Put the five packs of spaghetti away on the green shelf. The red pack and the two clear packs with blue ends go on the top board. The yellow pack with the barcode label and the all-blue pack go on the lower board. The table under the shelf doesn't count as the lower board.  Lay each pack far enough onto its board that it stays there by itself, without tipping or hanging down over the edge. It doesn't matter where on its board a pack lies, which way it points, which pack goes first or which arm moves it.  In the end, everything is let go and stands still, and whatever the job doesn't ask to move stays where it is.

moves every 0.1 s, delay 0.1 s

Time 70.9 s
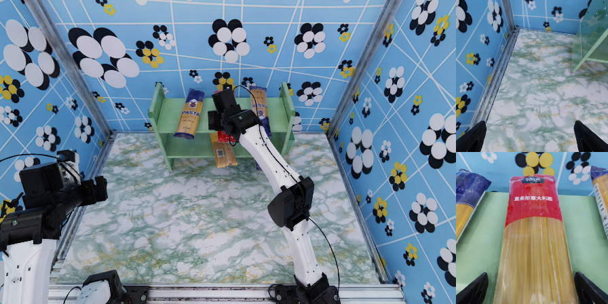C550 R502651417492559580600502508092 L401650344484565575598500521092

R503526484488499495500 L501513499495500498500
R504521477488499495500 L501513499495500498500
R506511463488499495500 L501513499496500498500
R509502449487499494500 L502512498496500498500
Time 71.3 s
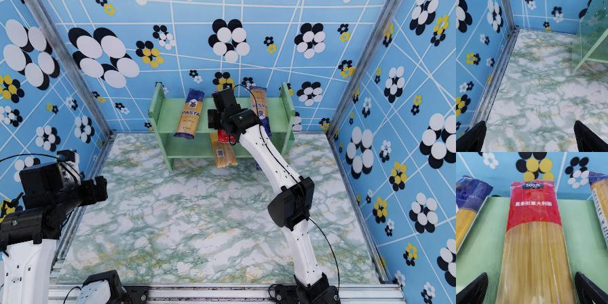C550 R502648417492558581600502508092 L401650344484565575598500521092

R510498433487499494500 L502512499496500498500
R508500424486499494500 L502513499495500498500
R509515426485499493500 L501513499495500499500
R510526434484500492500 L501512499496500499500
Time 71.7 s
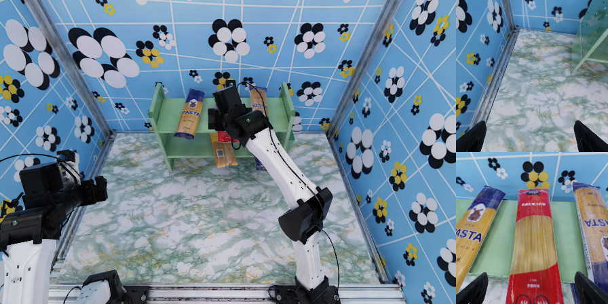C550 R503635401490555583599505509092 L401650344484565575598500521092

R510539447483501490500 L501512498496500498500
R509544457483501490500 L501512499496500498500
R508547469483500490500 L501513499495500498500
R508547477483500490500 L502513499495501499500
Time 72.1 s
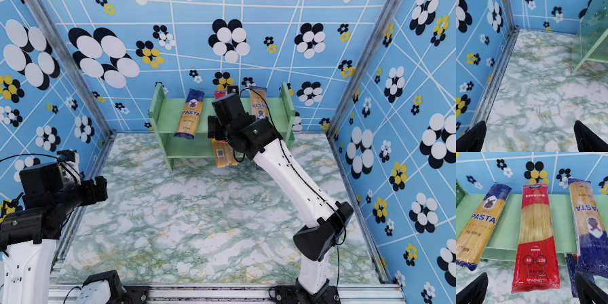C550 R504632388489555583599506509092 L401650344484565575598500521092

R507543483484500490500 L502512499496500499500
R507543484485500490500 L501512498496500498500
R506543484485499490500 L501512499496500498500
R506542484485499490500 L501513499495500498500
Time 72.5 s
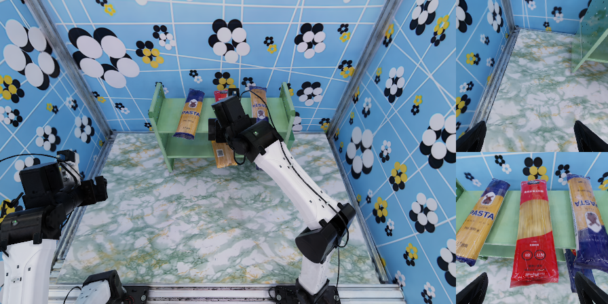C550 R504632387490556582599506508092 L401650344484565575598500521092

R505541484485499490500 L502513499495501498500
R506541484485499490500 L501512499496500499500
R506541484485499490500 L502511498496500499500
R505541484485499490500 L502512498496500499500
R505541484485499490500 L501512499496500498500
R506541484485499490500 L501513499495500498500
R505541485485499490500 L501513499495500498500
R505541485485499490500 L502513499496500498500
R505540485485499490500 L502512498496500498500
R505540485486499490500 L501512499496500498500
R505540485486499490500 L501513499495500499500
R505540485486499490500 L501513499495500499500
R504540485486499491500 L501512499496500499500
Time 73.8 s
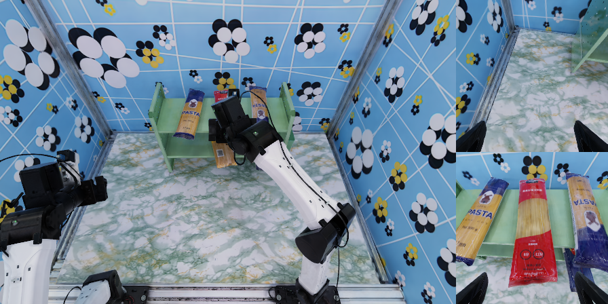C550 R505633387491557582600505508092 L401650344484565575598500521092

R504540485486499491500 L501512499496500498500
R504540485485498491500 L501512499496500498500
R504540485486498491500 L501512499496500498500
R504540485486498491500 L502512499496500498500
R504540485486498491500 L502512499496500498500
R504540485486498491500 L501513499495500499500
R504539485486498491500 L501513499495500499500
R504535486487498491500 L501512499496500498500
R503532486488498492500 L501512498496500498500
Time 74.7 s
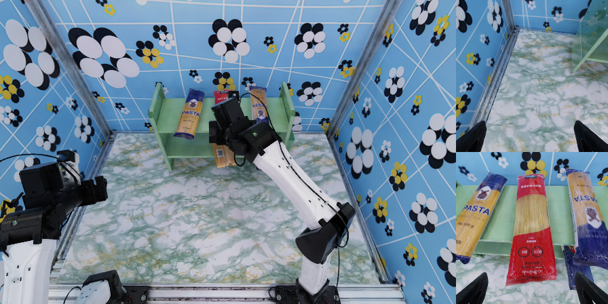C550 R505635387492558581600504508092 L401650344484565575598500521092

R503532486488498492500 L501512498496500498500
R503532486488499492500 L502512499496500498500
R504531486488499492500 L502513499495500499500
R504532487488499492500 L502513499495500499500
R504531487488499492500 L501512499496500499500
R504531487488499492500 L501512499496500498500
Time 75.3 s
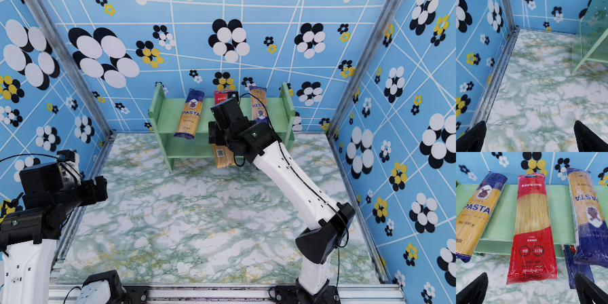C550 R505635386491559581600504508092 L401650344484565575598500521092

R504531487488499492500 L501512499496500498500
R504530488488499493500 L501513499495500498500
R504530488488499493500 L502512499496501499500
R504530488489499493500 L502512499496500499500
R504530488489499493500 L501512499496500498500
